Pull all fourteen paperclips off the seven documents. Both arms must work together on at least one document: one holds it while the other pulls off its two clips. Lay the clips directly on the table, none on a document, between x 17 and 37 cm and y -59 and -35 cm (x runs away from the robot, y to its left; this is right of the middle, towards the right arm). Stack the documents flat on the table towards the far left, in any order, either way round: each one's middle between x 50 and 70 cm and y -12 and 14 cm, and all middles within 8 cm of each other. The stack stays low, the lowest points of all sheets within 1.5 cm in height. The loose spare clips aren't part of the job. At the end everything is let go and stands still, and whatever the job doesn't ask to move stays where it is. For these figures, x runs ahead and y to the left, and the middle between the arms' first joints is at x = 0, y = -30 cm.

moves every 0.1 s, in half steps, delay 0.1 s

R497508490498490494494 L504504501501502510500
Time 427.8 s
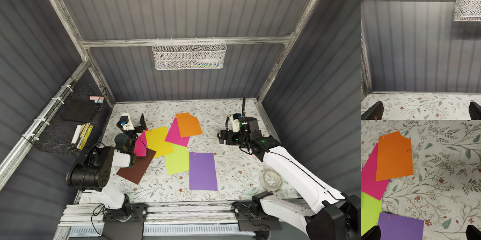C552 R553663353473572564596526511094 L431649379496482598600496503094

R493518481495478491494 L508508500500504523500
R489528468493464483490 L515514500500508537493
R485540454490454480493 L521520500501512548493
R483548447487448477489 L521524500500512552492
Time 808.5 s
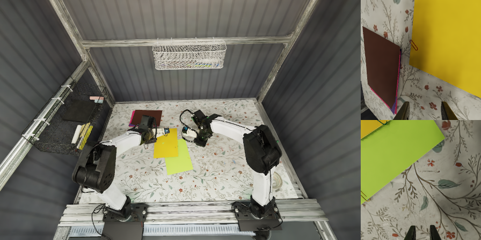C552 R518693356481598508538500592017 L450690373500580560519559422035

R454494492496462501500 L464470549537516506500
R449496489496458501500 L455466556539518508506
R449496487496454501500 L455462562546522508506
R458496489496462501500 L468468550536518505500
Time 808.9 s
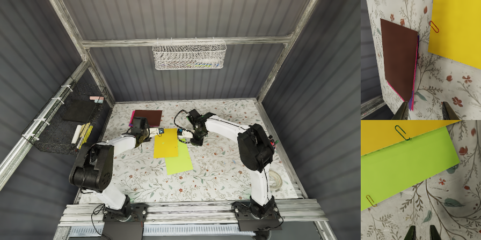C552 R512693357480598505521499598017 L441689378500570572511571431039

R451496488494458502500 L457470553539518508500
R450496485494454500500 L456474560544522509500
R458496489494462502500 L471486545533520507500
R454498484494458502500 L467492540531518506506
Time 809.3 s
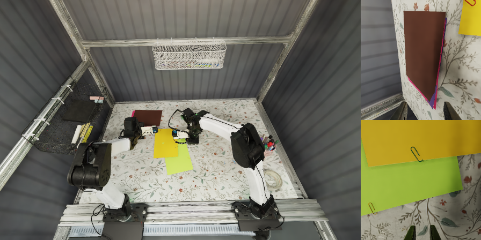C552 R504693358479598502501499600017 L432686385502556583504583444041

R453498480494452500500 L478484541531518506506
R438500486494446500500 L489486534526516503500
R435504483494442500500 L494494522515510502500
R458504476491456498500 L506494513510508499500
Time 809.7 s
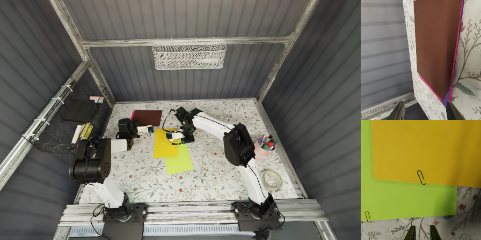C552 R496693359479598498480497598017 L427685389504546588498589454046

R472512473489464497500 L509498510506508498500
R479516475489470497500 L507502509503506497500
R474518480491472498500 L506506507
R475522478491476498500 L504508505
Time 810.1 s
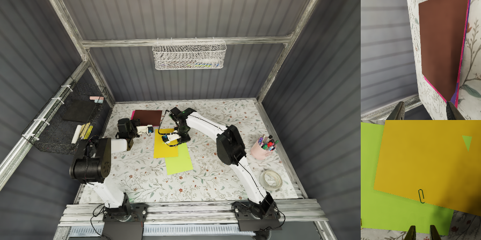C552 R491695359480598494463498593017 L427684390507544590496590456046

R479518475491480498500 L499506504
R482514478492484500500
R483512482492486500500 L497496503
R483512482492488500500 L499496502
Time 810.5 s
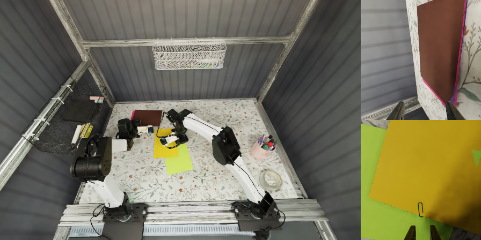C552 R488698358482598492456499590017 L428685390508544590496590456046

R483514482494488500500
R486512479492490500500
R490508478492492500500
R491502482494494500500
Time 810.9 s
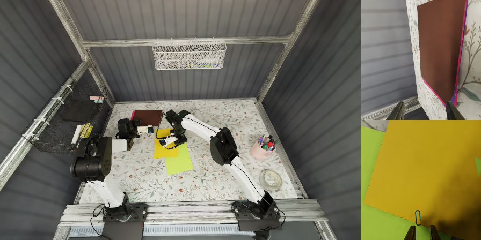C552 R486700358482598491452499588017 L428685390508544590497590456046

R493500483494494500500
R493500483494496500500
R495502481494496500500
R497504482494496500500
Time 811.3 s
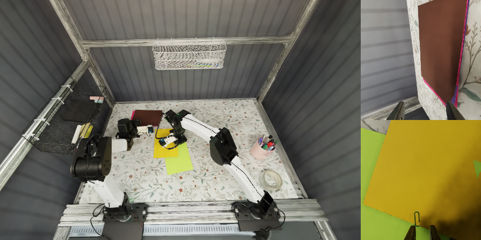C552 R486700358482598491451499587017 L428685390508543590497590457046

R498504486494498500500
R500504494
hold
hold
